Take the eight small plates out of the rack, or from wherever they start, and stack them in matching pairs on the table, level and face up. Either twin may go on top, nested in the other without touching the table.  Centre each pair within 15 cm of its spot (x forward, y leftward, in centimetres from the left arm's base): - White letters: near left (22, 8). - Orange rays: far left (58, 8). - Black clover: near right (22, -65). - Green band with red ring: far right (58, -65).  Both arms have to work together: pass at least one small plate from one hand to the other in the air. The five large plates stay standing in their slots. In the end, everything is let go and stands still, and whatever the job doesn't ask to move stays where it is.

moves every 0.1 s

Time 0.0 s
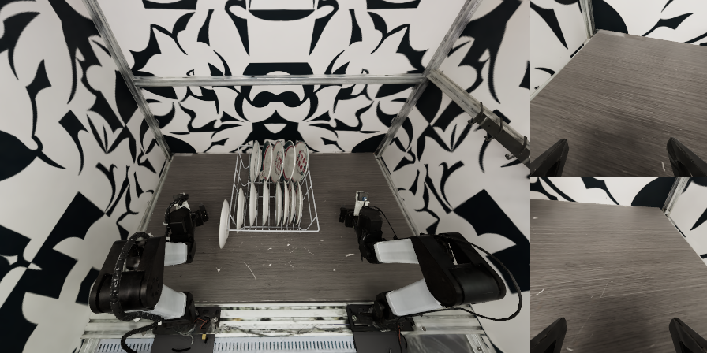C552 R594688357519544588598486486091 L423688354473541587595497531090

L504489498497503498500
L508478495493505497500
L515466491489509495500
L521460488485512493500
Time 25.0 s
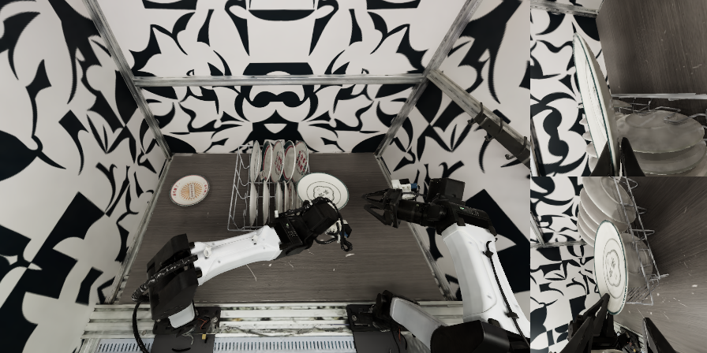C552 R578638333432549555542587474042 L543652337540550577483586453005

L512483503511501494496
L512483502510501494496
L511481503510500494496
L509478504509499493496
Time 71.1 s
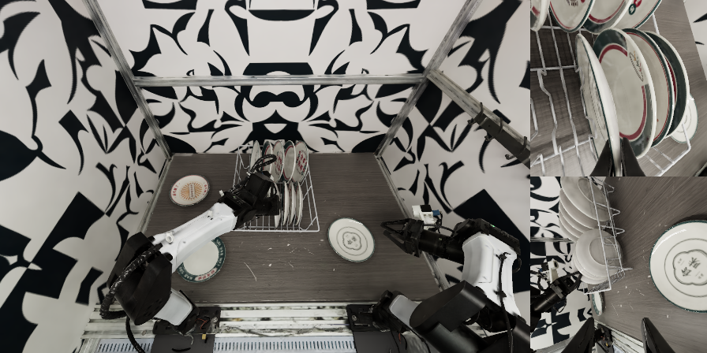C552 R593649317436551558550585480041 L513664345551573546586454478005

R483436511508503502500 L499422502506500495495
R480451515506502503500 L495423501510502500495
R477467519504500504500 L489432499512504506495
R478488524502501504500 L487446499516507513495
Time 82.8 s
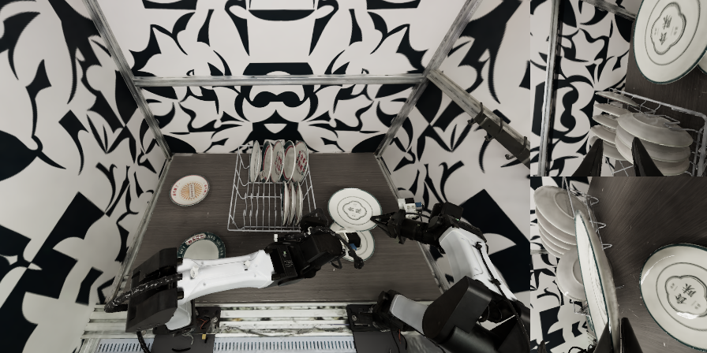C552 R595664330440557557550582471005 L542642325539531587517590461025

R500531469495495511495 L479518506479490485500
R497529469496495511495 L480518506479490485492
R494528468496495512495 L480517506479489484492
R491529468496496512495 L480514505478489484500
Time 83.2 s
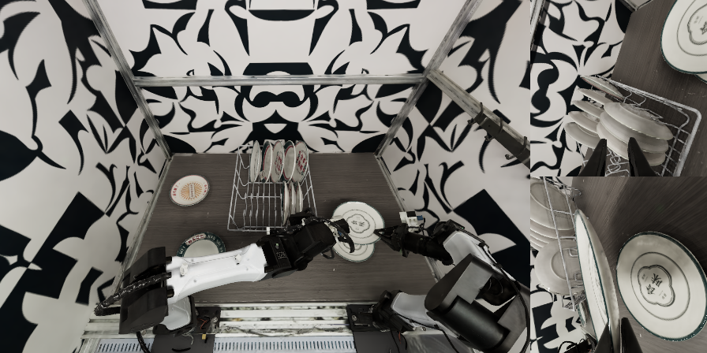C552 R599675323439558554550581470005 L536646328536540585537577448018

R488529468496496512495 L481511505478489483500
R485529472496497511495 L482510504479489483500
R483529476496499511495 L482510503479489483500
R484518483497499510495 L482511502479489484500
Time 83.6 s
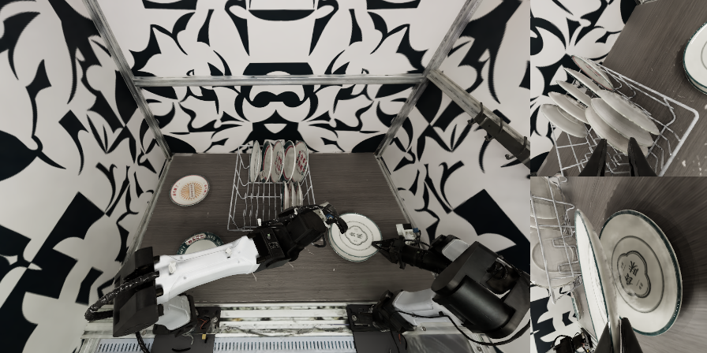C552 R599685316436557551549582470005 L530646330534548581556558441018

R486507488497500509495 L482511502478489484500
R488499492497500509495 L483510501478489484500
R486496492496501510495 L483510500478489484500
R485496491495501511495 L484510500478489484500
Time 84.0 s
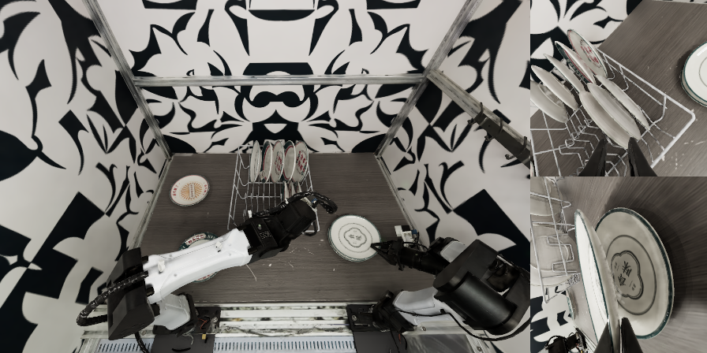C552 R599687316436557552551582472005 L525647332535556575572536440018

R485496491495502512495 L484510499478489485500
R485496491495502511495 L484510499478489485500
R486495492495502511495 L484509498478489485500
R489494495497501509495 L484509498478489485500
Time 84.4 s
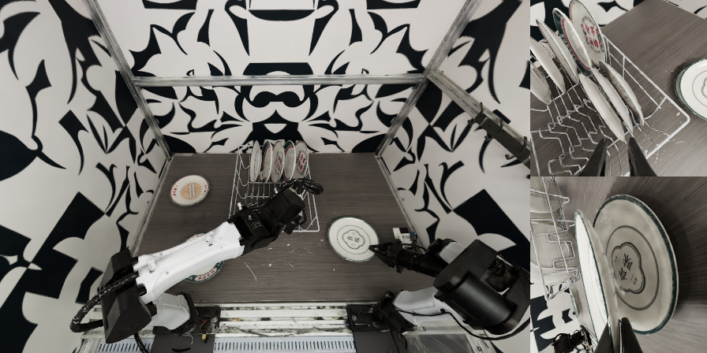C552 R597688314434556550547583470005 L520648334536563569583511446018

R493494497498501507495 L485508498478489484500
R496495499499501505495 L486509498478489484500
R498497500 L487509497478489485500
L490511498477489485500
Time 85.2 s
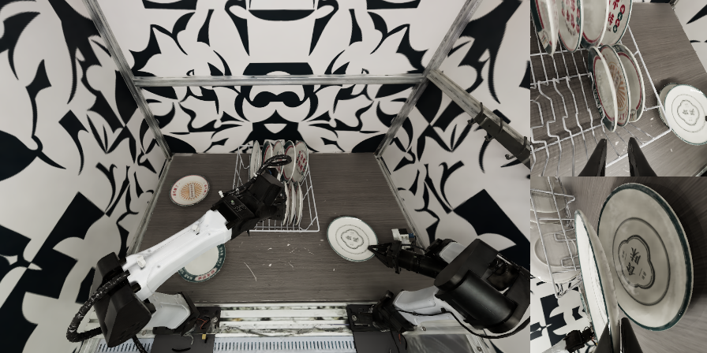C552 R596686314431552550541585468005 L514650337543571556590468470018

L508524504489498497500
L509524505492499499500
L508523505494500501500
L507521505496500502500
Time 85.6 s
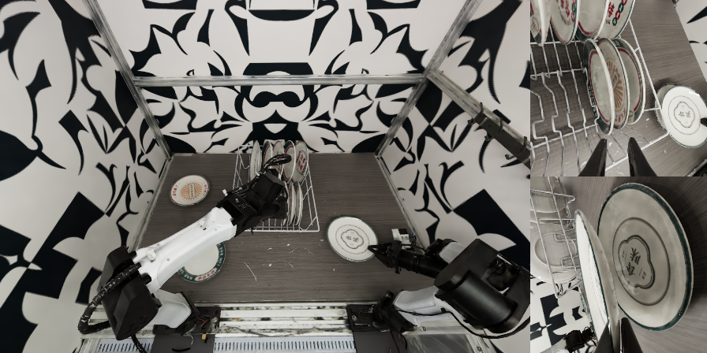C552 R596686314431552550541585468005 L516654338545572553589464473018

L505520505497500502500
L505520506497500502500
L505522506496500503500
L503523504496500503500
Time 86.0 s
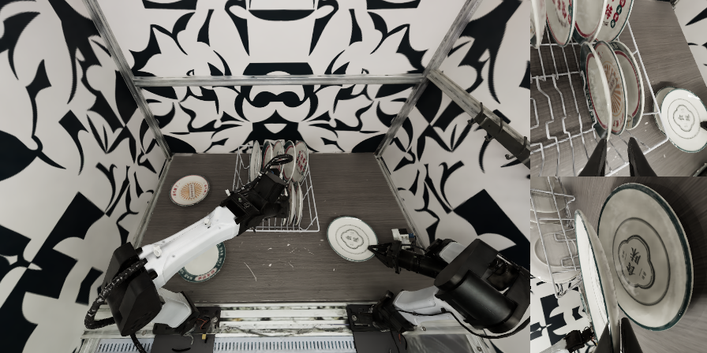C552 R596686314431552550541585468005 L518655340546571553589463473018

L501520502496500503500
L500517501496500503500
L499517500496500503500
L499517500496500504500
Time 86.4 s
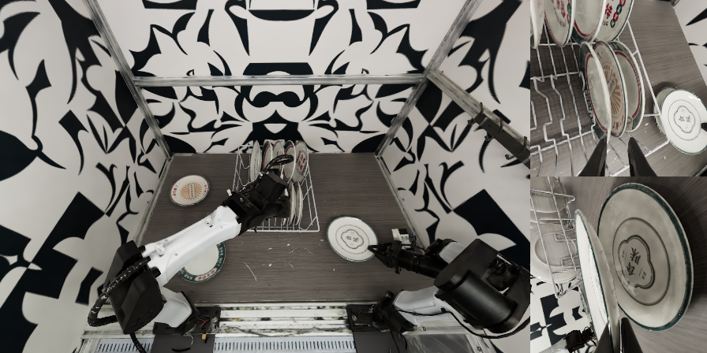C552 R596686314431552550542585468005 L518655340546571553589463473018

L499517500496500504500
L499516500496500503500
L498511499497500503500
L498506498
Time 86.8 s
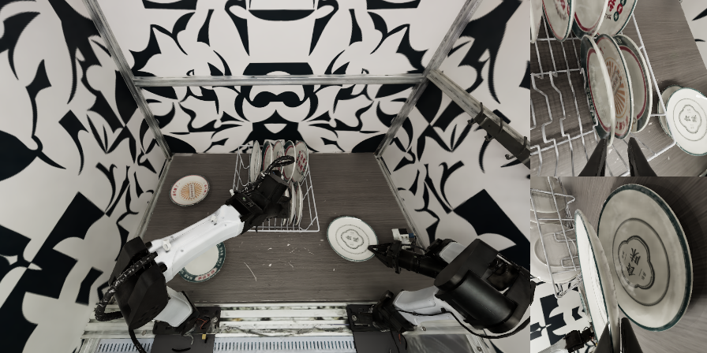C552 R596686314431553550542585468005 L518659341544573552590464474018

L498504498
L499503498
L499502498
L499502499
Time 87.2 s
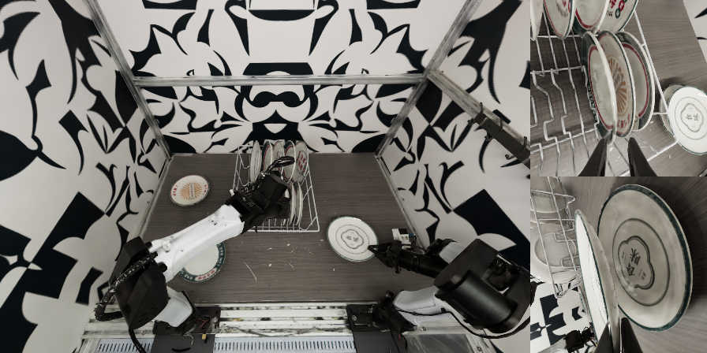C552 R596686314431553550542585468005 L518659340544574551590464475018

hold
hold
hold
R503501501500504500495 L502504506500501499500
R505502503501508500495 L504508511
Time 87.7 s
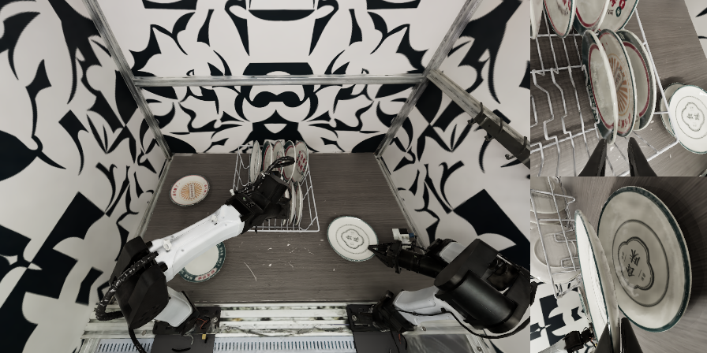C552 R596686314432553551542585468005 L518660340543575551590465475018

R507505505501513501495 L507512515
R506507506501517501495 L509510515
R502513508502513502495 L512506514503502498500
R500518510503509502495 L513503514504502498500
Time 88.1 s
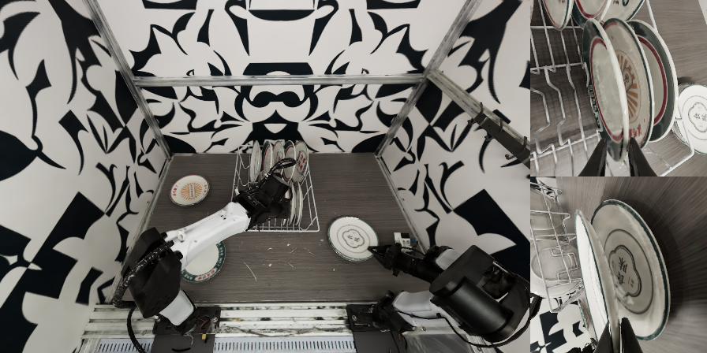C552 R597690315439554558538584462005 L519667343542577548591465477018

R501519510503505501495 L512501514504502497500
R501519508503504501495 L511499514504502497500
R501510506504503501495 L509494512505501497500
R501505505504502500495 L507490510505501497500
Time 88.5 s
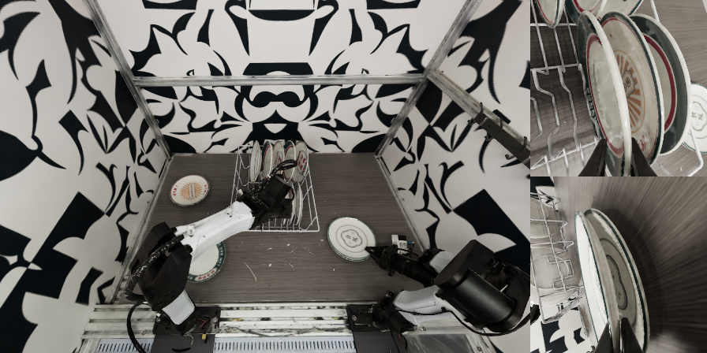C552 R597695316440552561535585461005 L521670345542577547591465476018

R501503503502501499514 L506488508505501498500
R499502501501501500510 L505488507504501498500
R498502500500501501508 L505489507504501498500
R497502499 L505489507504501498500
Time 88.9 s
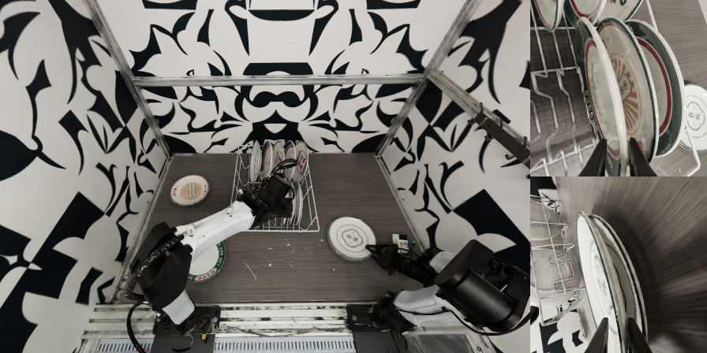C552 R598695317441552562536585463016 L521669345543576548590464476018

R497502499 L504491506503501498500
R498502499 L503494504
R499501499496500496500 L501498502
R501501498491500491500
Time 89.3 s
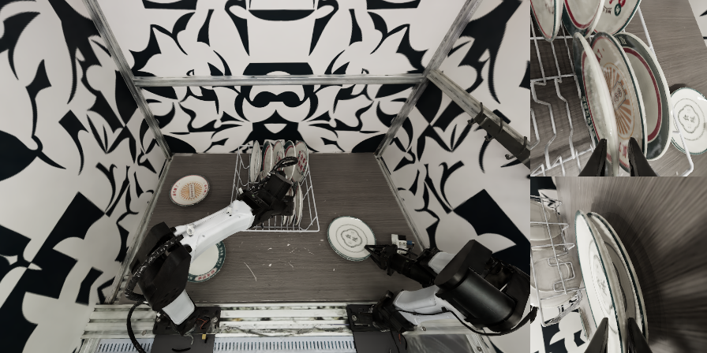C552 R597695317441552562536585462016 L522667347545574550589464474018

R502501497487500487500
R505502496484500484500
R509504492486502488500
R513504490488503491500
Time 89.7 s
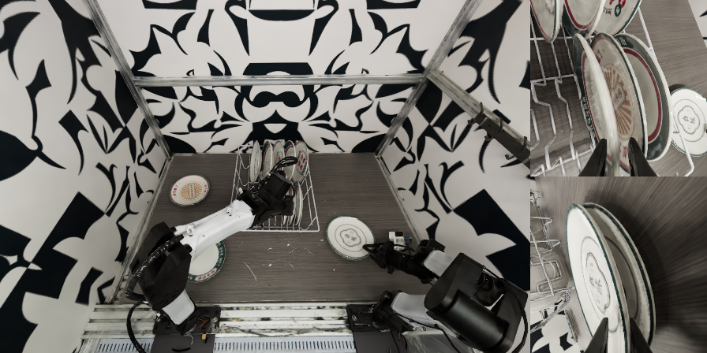C552 R596695317446564555545577455016 L522667347545574550589464474018

R517502489492503494500
R519500489495502494500
R520493488497500494506
R517490487497498494506
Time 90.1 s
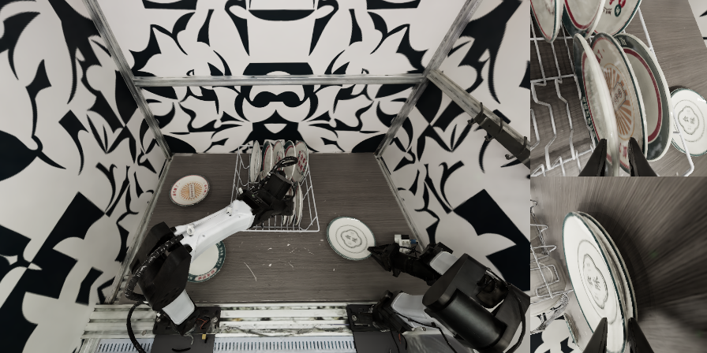C552 R600694314449566555544575451019 L522667347545574550589464474018

R513491488497498495500
R507491489497497496500
R504491490496497497500
R505490492496498496500
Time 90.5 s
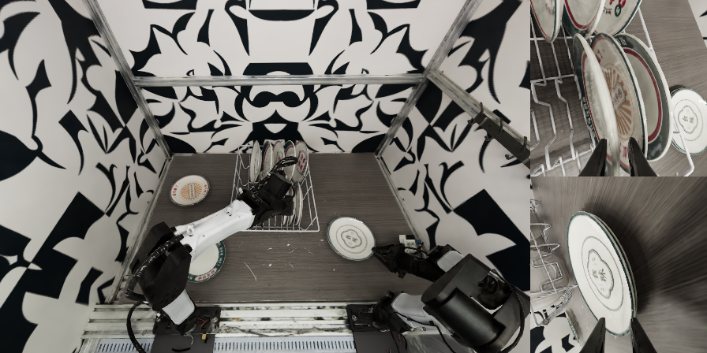C552 R602691313448566554545575451021 L522667347545574550589464474018

R506490493497498495500
R506491493497499495500
R506491493497499496500
R507491493497499496500
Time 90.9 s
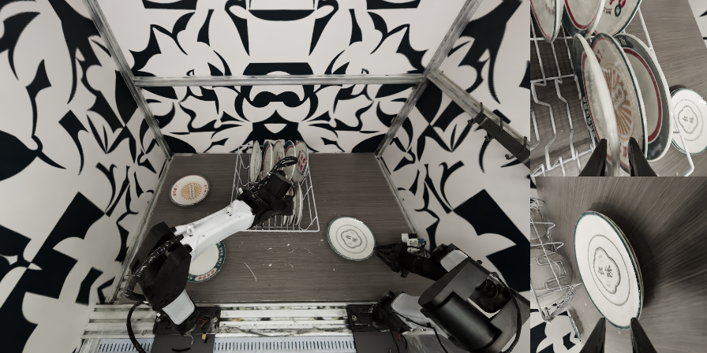C552 R602687312448566554545575452021 L522667347545574550589464474018

R507493494497499495500
R506496494497499495500
R505499494497499495500
R505500494497499495500
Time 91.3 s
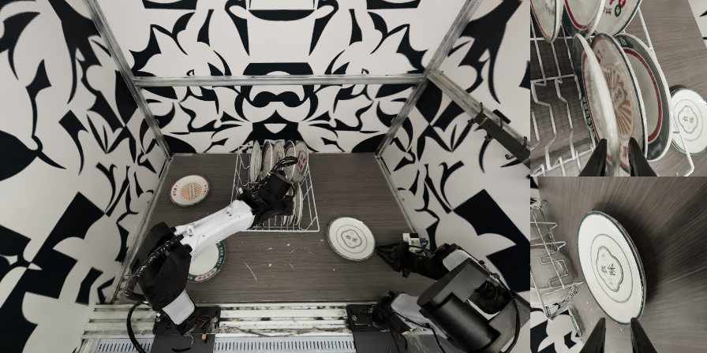C552 R602686312448566554545575452021 L522667347545574550589464474018

R506500495497499495500
R506500495497499495500
R505500496497499496500
R504501497498499497500
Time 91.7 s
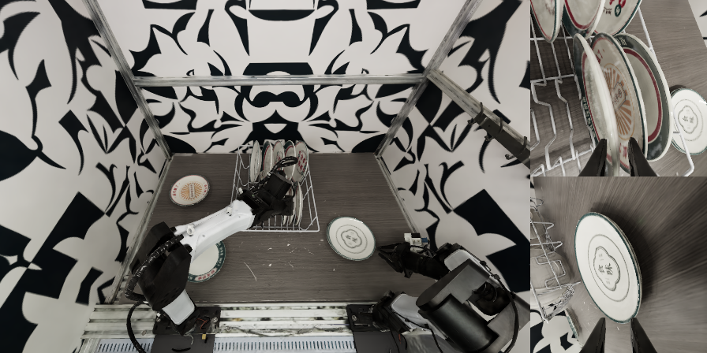C552 R603686311450568553548573451021 L522667347545574550589464474018

R502501497
R501501498
hold
hold
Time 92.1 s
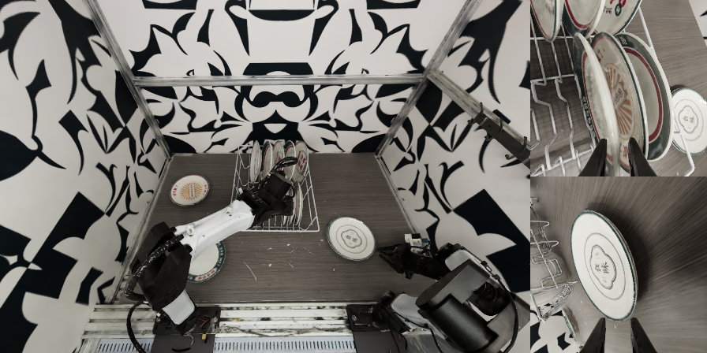C552 R604686311450570552549572450021 L522667347545574550590464474018

hold
hold
L500500500500500500482
L500500500500500500482
L500500500500500500495
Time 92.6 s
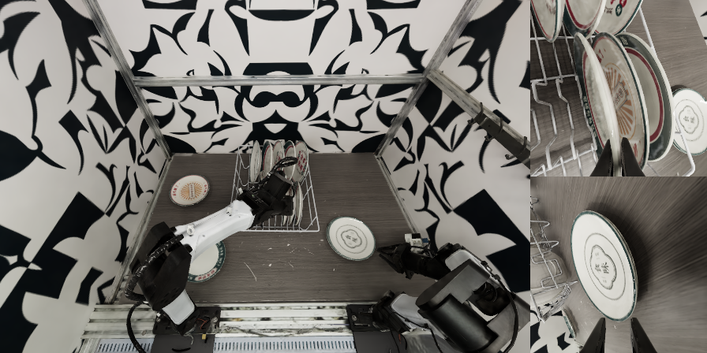C552 R604686311450570552549572450021 L522667347544574550590464474005

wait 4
L495496500500500494496
L489492500500500488496
L488486499500500487496
L491479498500500489496
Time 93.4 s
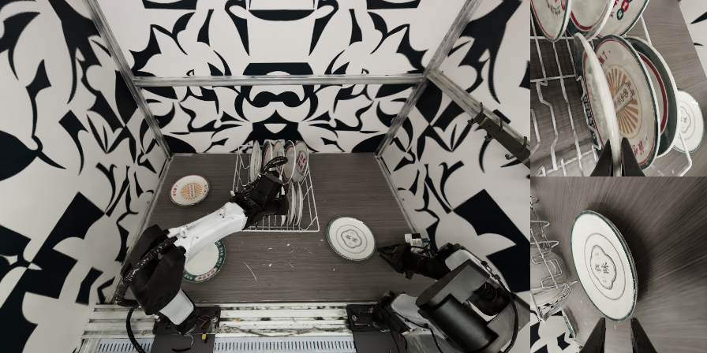C552 R604686311450570552549572450021 L519667348551570550586456475005

L497465497500501493496
L498450498501501495496
L499449499502500496496
L500437501505500496496
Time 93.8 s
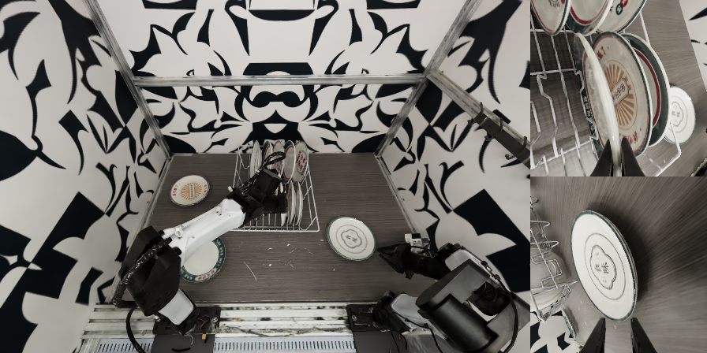C552 R604686311450570552549572450021 L519664346551573545586454476005

L500429503507499495496
L500432504508499495496
L497428505511502499496
L493427504514504503496
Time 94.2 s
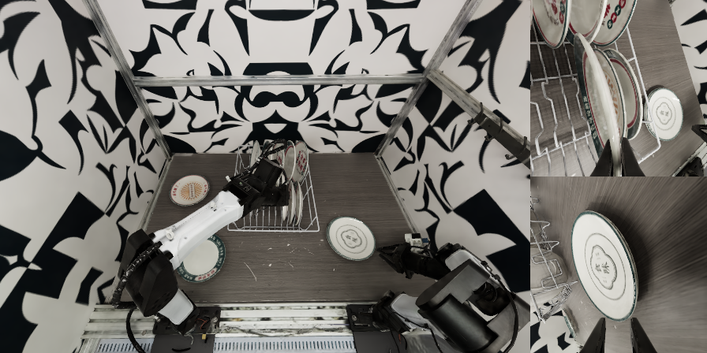C552 R604686311450569552549572451021 L519652346552573545586455475005

L492436504514505504496
L492442508518507508496
L492449509519510513496
L497451513522513515496
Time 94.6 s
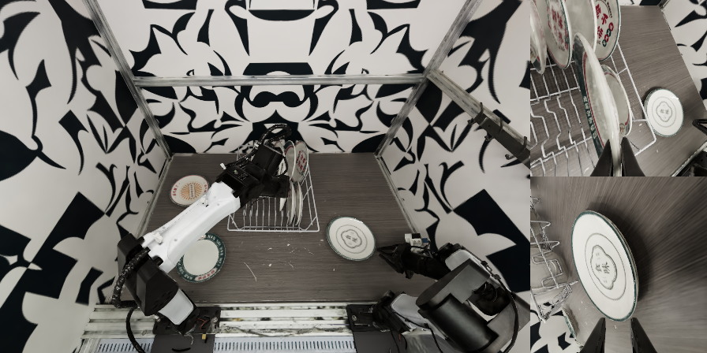C552 R604686311450569552548572451021 L518639348549572549587465464005

L504453518524515516496
L510462518524516516496
L513467519524516517496
L520470517524518515496
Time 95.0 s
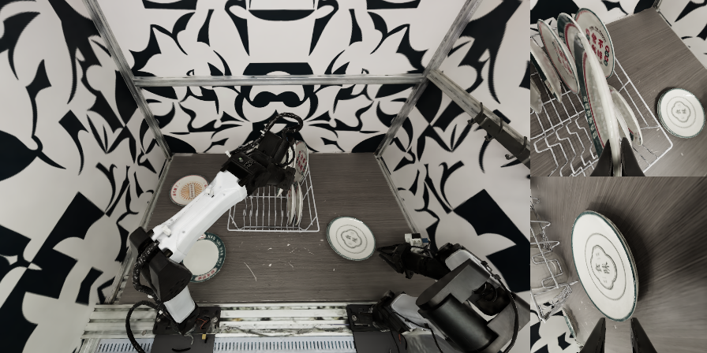C552 R604686311450569552549572451021 L520633354545572553584487447005

L524469516525519514496
L527468516526519513496
L530467516527519512496
L532468515528519511496
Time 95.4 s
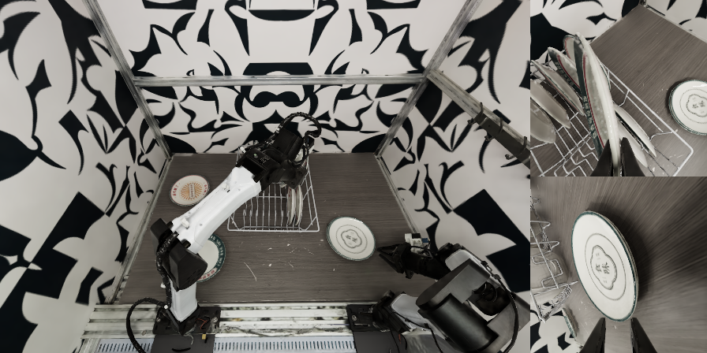C552 R604686311450569552549572451021 L528633358545570555572508431005

L534469514528519510496
L535469514529518509496
L538467515530518508496
R500488507501500501500 L538466515531517508496
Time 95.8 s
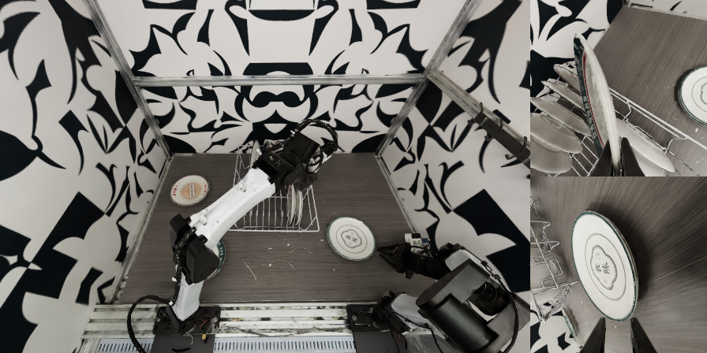C552 R604686311450569552549572451021 L538635359546568557554530421005

R500476514503500502500 L539466515532517507496
R500467523505500504500 L537468515532516507496
R498464528506500506500 L536469515532515507496
R496466529505500508521 L535470515532514507496
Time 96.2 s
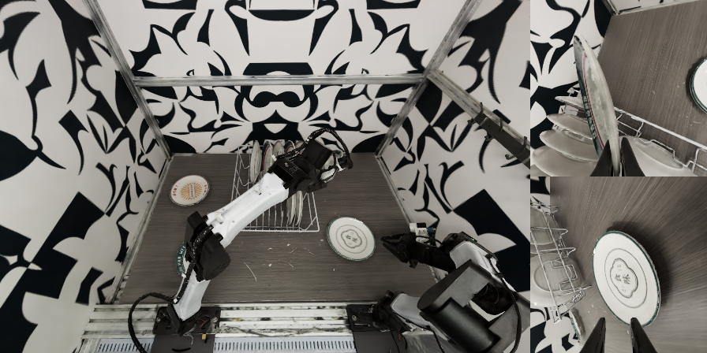C552 R606677319450566556549575456026 L547639361547564560532551420005

R496467530505501509521 L535471515533513507496
R497469531504501510511 L533473515533512507496
R498469532505501509500 L532476515533511508496
R499468534506500508500 L529485515532510509496
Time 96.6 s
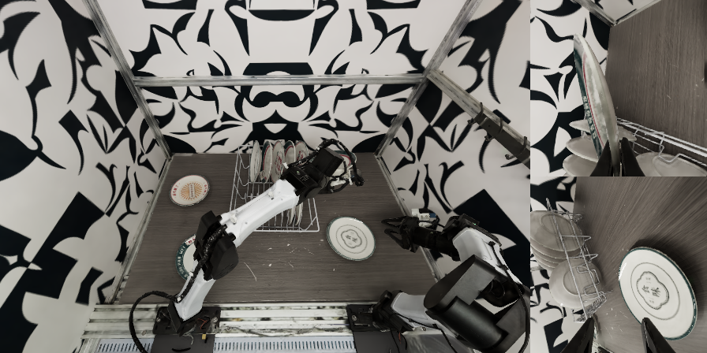C552 R606667329445558560543581461041 L556642363549557566512571430005

R500467534507500507500 L527493515531509511496
R500467535507500507500 L524500515530509512496
R501467535507500507500 L523501515530509512496
R501468535507500507500 L522499516529508511496
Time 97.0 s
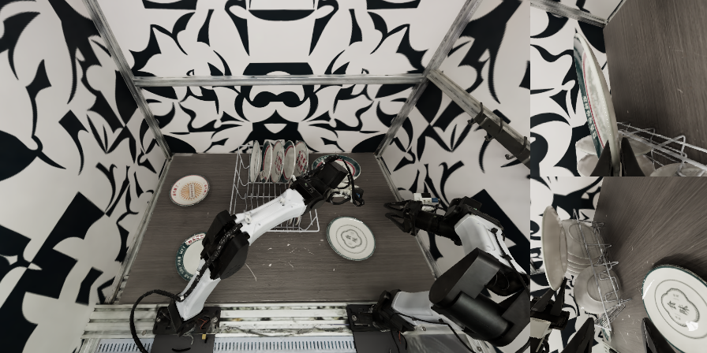C552 R607657339441551563539586467041 L561654366546554570488583445005

R501467535507499507500 L522497516529508511496
R500468535507499507500 L521489516526507508496
R499468535507498507500 L518483514523505505496
R498478525505499505500 L514474511518503500496
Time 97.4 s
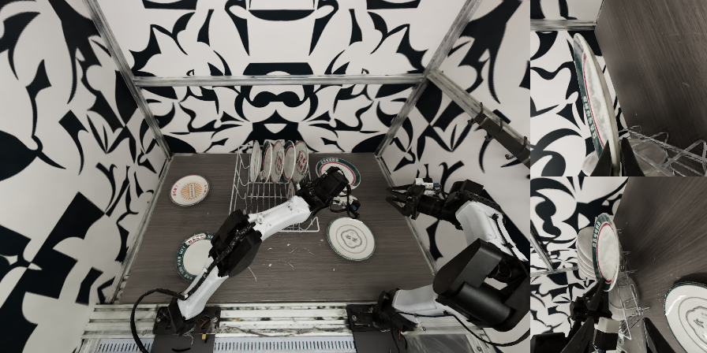C552 R607648349437543565533590472041 L565663368545551574469586460005

R494485524505499504500 L511467509515501496496
R490492523503499503500 L509463507512499493496
R489495525503498502500 L508464506510499492496
R493496520503499502500 L508466505509499491496
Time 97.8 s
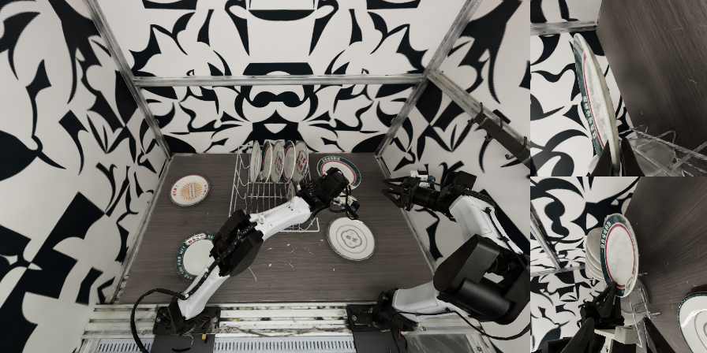C552 R604646355434539564530592474041 L565662369545549575466587464005

R495497517503500500500 L508467504509499491496
R495498515503500499500 L507469504508499492496
R493501514503500499500 L506473503506499493496
R493504512 L503478502504499494496
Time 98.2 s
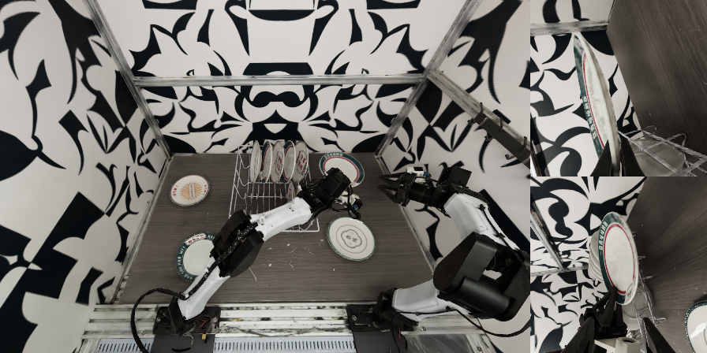C552 R602645359434537565529593476041 L567658370546543578470590468005

R495506511 L501482502503499496496
R494508509 L500485502502499497496
R495508509 L500487501
R496509508 L500489500
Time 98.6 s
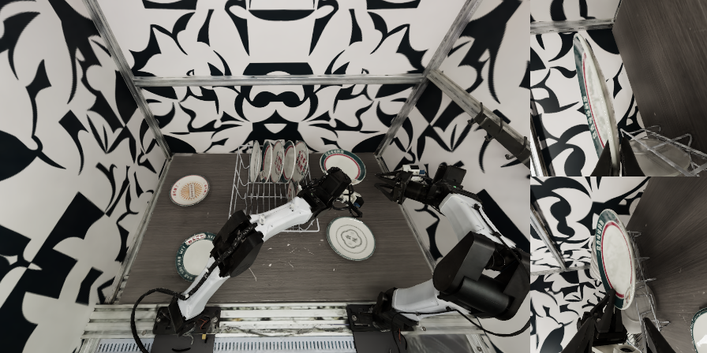C552 R600645361433536565528593478041 L568656371546540579472591470005

R499508507500501497500 L500492499
R501508505499502497500 L499496499
R501509504499502497500 L499496499
R501508503500502497500 L499497499
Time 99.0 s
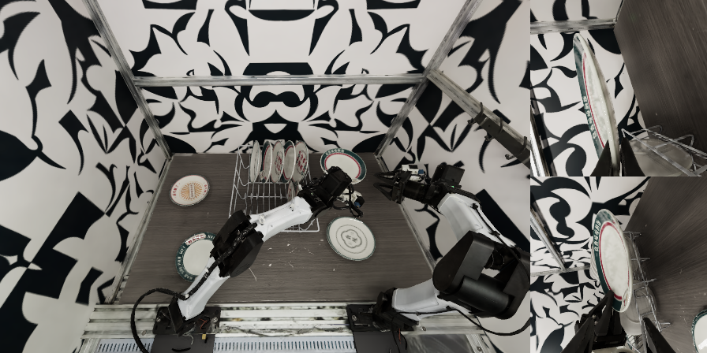C552 R600645362433536565528593477041 L568655371547540579472591470005

R501507503500501497500 L499497499
R501506502 L499497499
R501503502 L499497499
R500502501 L499497499
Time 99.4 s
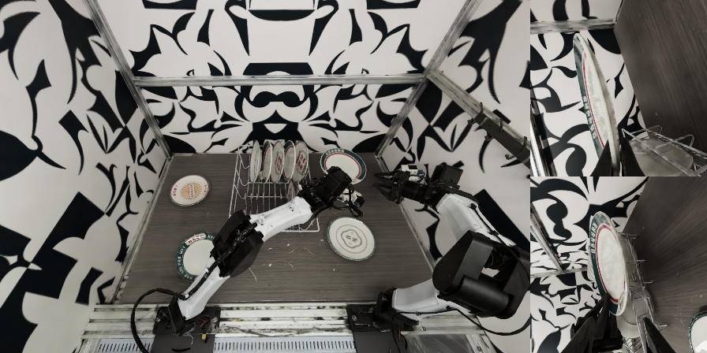C552 R600647362434537566529593477041 L568655371547540579472591470005

R500502501 L499497499
L499497499
hold
hold
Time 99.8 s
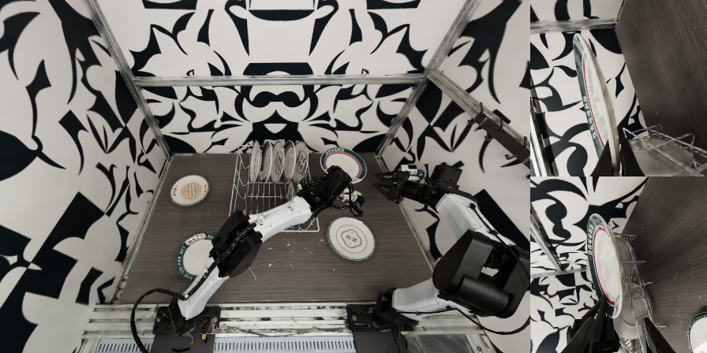C552 R600647363435538566530593477041 L567654371547540579473592470005

hold
L501502500
L501502500
hold
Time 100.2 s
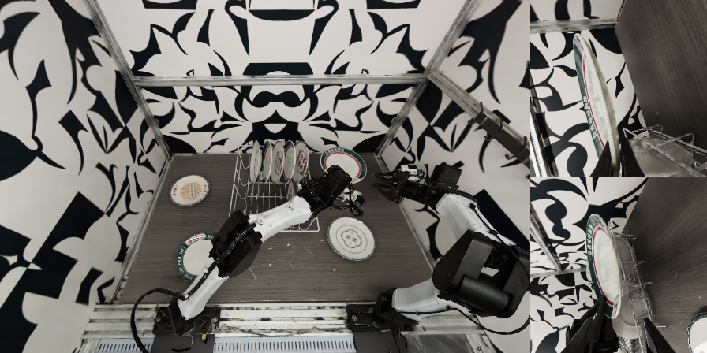C552 R600647363435538566530593477041 L567654371547540579473591470005

L501502500
L501503500
L501502500
R493504504 L500503500
R487508510499500501500 L500503500
R482510514 L500503500
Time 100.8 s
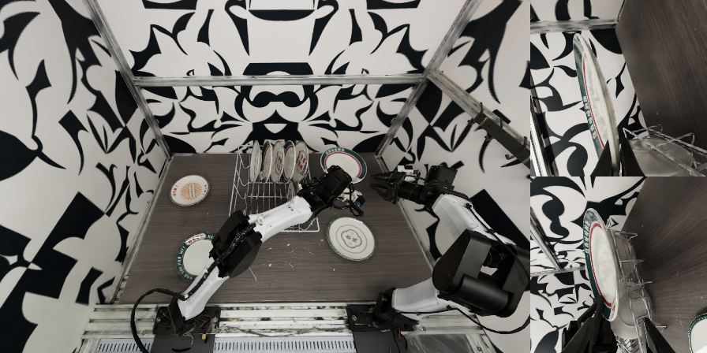C552 R598649363434538565530593477041 L568654370547540579473592470005

R485508517499501501500 L500503500
R492504515 L500503500
R496502514500503500500 L500502500
R497502513500503500500 L500502500
